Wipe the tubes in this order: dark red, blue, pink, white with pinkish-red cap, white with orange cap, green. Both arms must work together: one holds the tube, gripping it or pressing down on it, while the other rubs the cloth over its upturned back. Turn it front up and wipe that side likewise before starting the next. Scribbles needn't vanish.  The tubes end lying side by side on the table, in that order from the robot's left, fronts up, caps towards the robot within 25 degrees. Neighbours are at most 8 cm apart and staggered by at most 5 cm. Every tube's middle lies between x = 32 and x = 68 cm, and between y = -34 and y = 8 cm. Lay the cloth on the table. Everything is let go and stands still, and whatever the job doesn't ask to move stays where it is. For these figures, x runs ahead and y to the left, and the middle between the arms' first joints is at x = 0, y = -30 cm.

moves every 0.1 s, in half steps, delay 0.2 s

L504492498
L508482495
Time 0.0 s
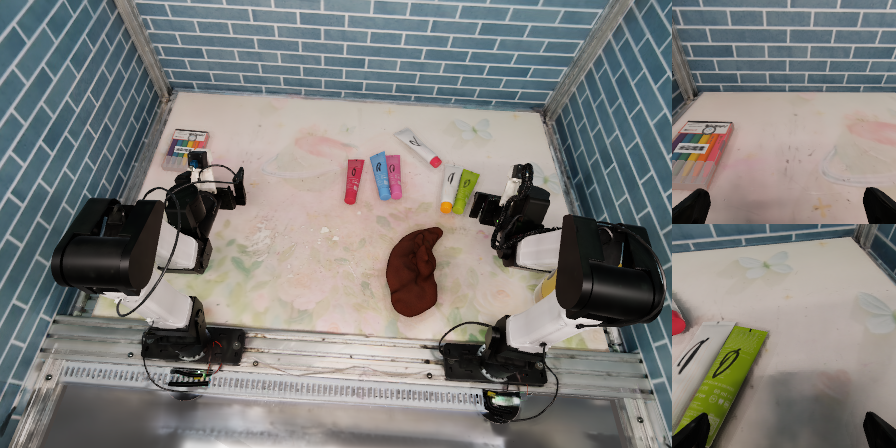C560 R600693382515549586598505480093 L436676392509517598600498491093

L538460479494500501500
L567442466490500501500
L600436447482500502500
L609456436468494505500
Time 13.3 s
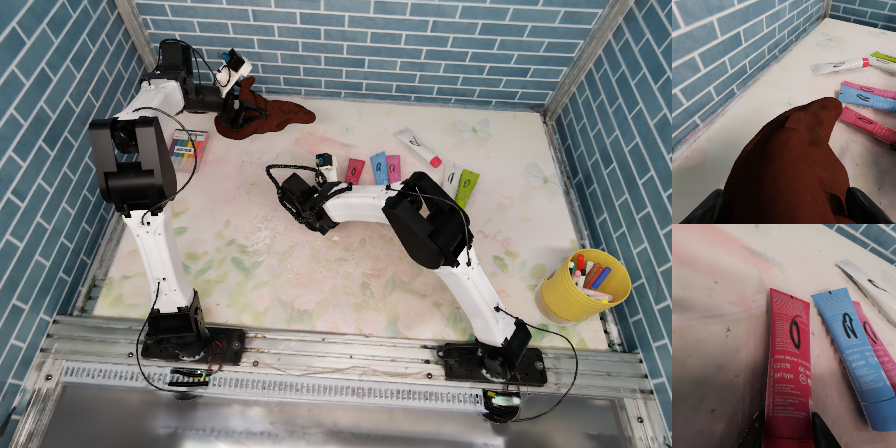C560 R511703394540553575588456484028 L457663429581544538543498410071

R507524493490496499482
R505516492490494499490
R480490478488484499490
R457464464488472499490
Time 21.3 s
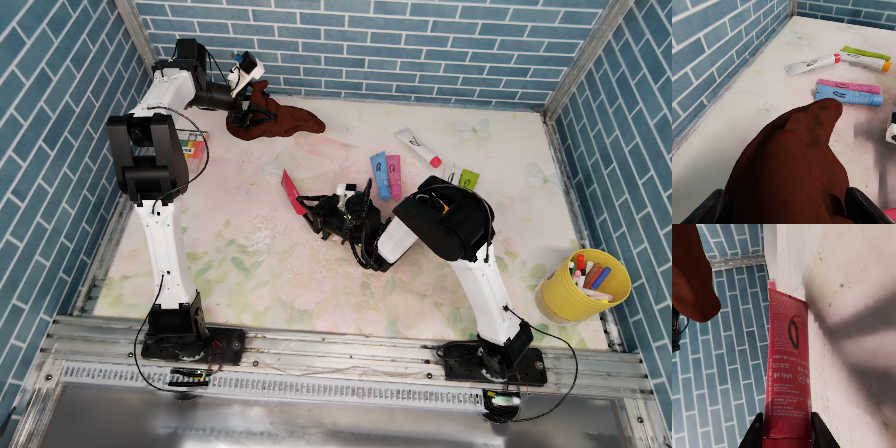C560 R479695380420515558502598478030 L464664428587544523527497404070

R500538474496488498500
R502544474494488495500
R502542476494490495500
R501528484496494494500
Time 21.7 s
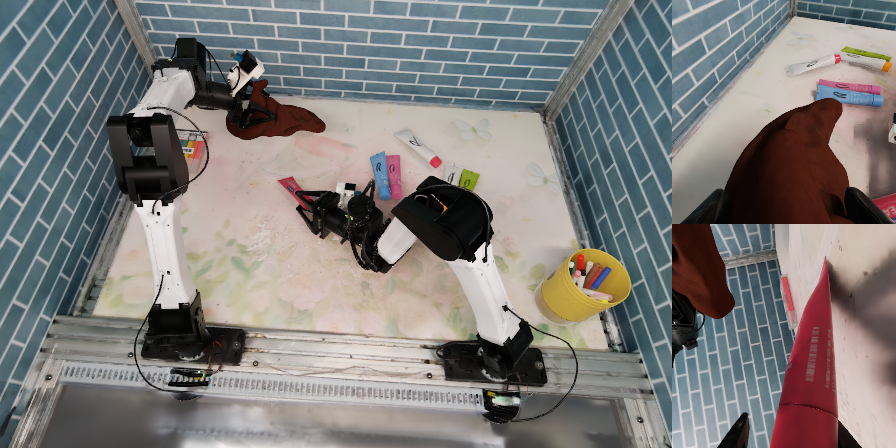C560 R478694379418511556499598478045 L464664428587544523527498404070

R499510492
R500506496507496485500
R502508500514494473500
R502510498527490441500
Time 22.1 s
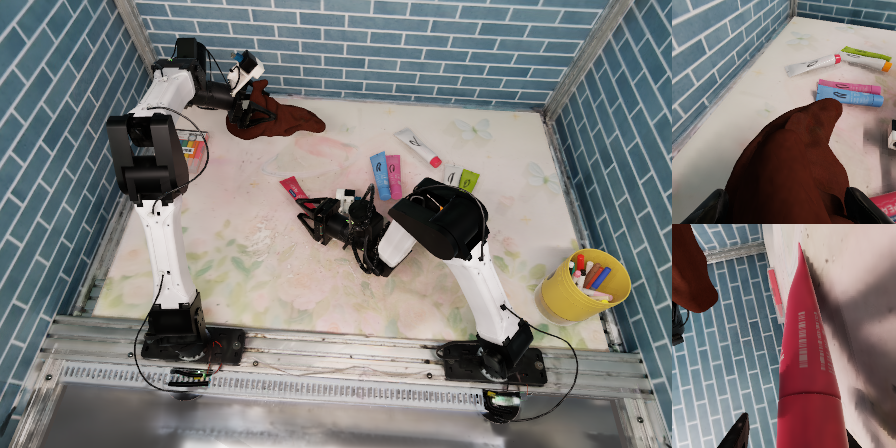C560 R478697377417513554501597477045 L464664428587544523527498404070

R500512498539488412500
R499508494551490387500
R498506496561492372500
R497512488562496360500
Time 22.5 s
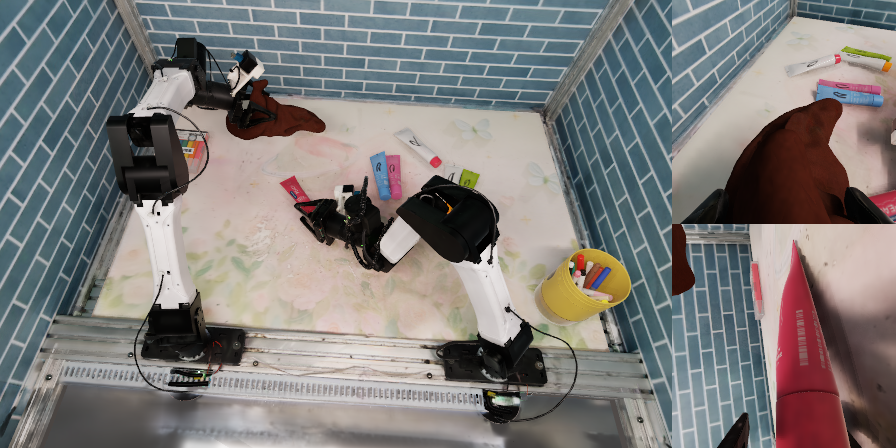C560 R479699376420531552532594491045 L464664428587544523527498404070

R507524485562500352500
R527530490555508351524
R542524494554514353524
R549520504544516376513
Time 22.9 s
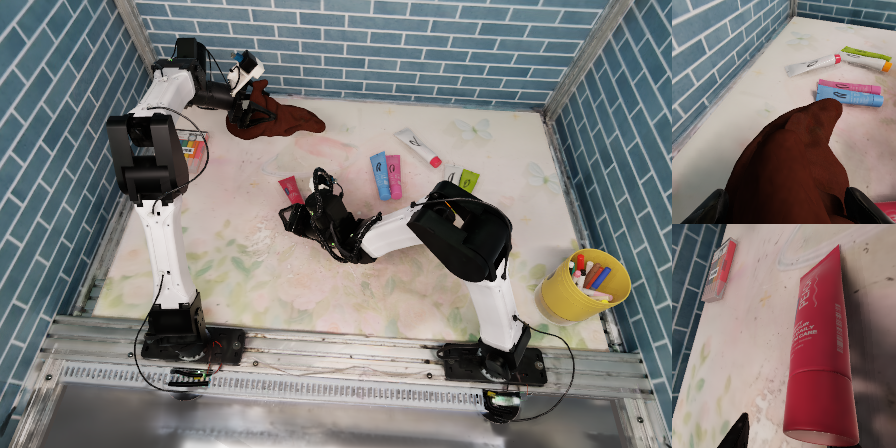C560 R472700372444556561579559519056 L464664428587544523527498404070

R556528503533518395500
R563528505518516424500
R555516505512512449500
R541502505507508467500
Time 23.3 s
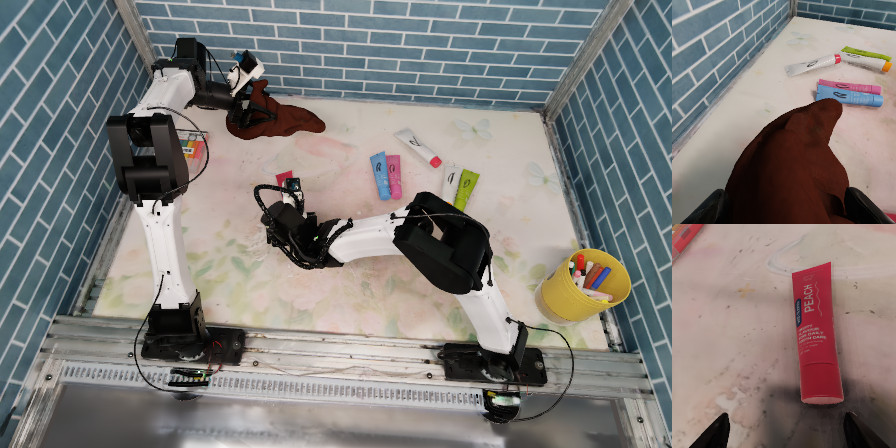C560 R474702372474562574597513522069 L464664428587544523527498404070

R524492504506506479500
R518490502505504484500
R514490503505504486500
R510492501503504490500
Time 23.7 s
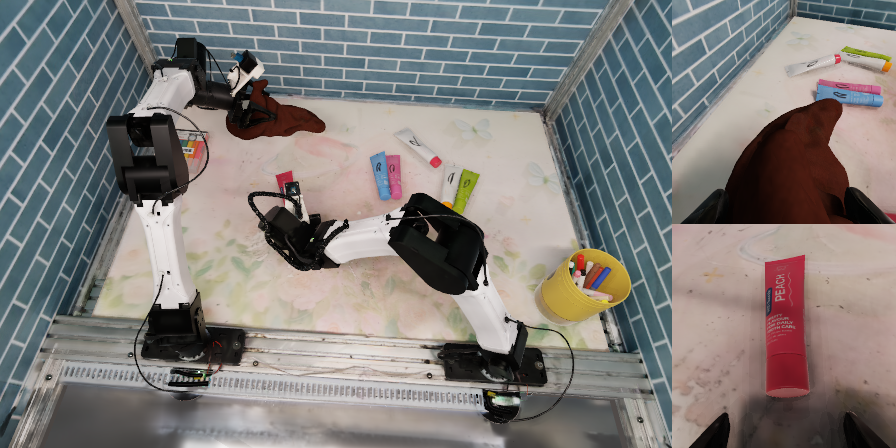C560 R478703372482563576598504520069 L464664428587544523527498404070

R506494499501502494500
R502498498
hold
hold
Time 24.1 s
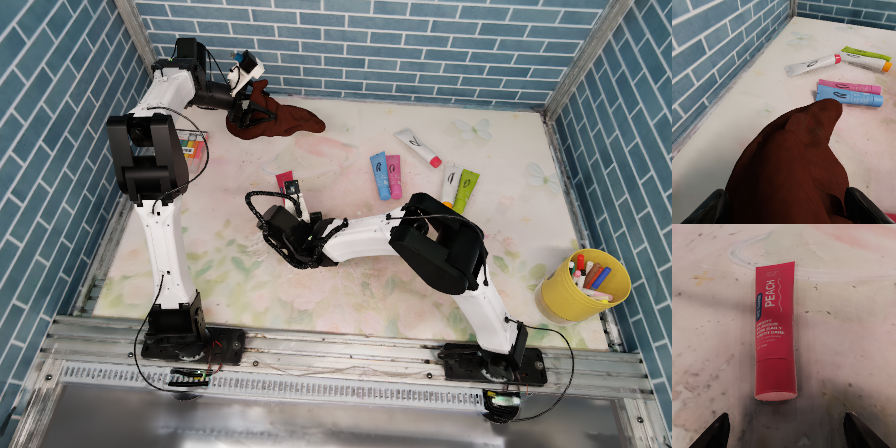C560 R479702373486563577598499519069 L464664428587544523527498404070

R496498500
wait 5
R495498508
R491498517
R485504535500496502500
R484518552
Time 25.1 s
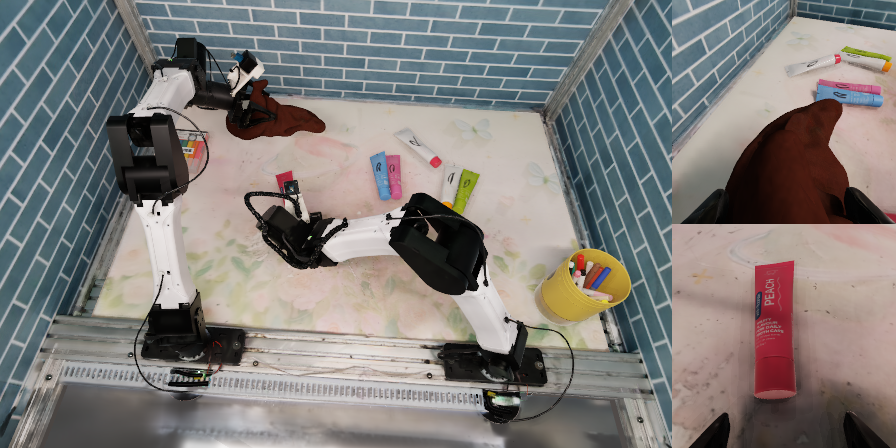C560 R478701373486562577598499519069 L464664428587544523527498404070

R485536556498494496500
R489544559498496496500
R494542543498496498500
R494538525
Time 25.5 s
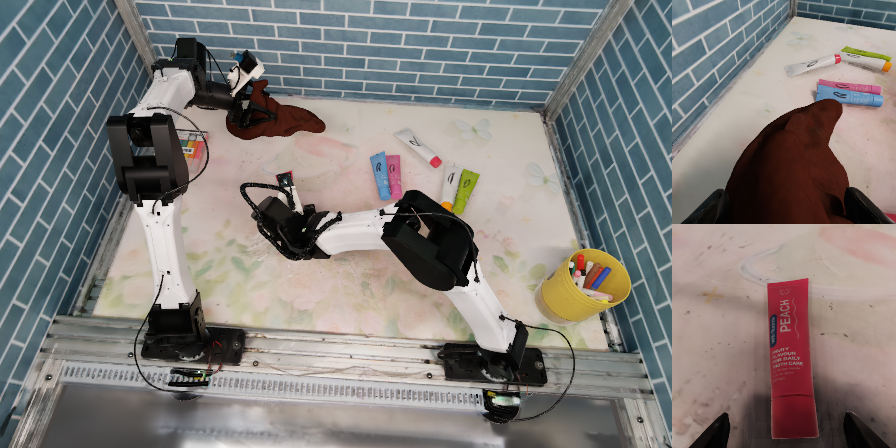C560 R475703380485562577598499520069 L464664428587544523527498404070

R495526512
R499524508
R503522506496496498460
R506520503496498498460
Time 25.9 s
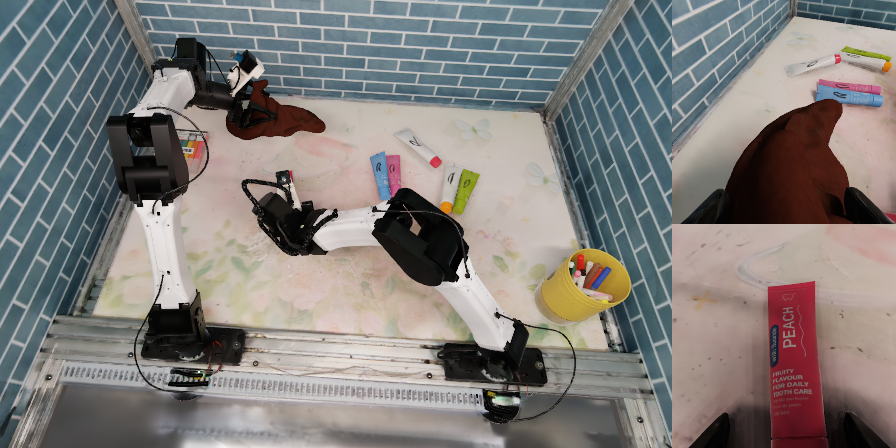C560 R473705383483561578598500521069 L464664428587544523527498404070

R508520503496498496460
R508518503496498496480
R510506503496498496482
R512494501496498496483
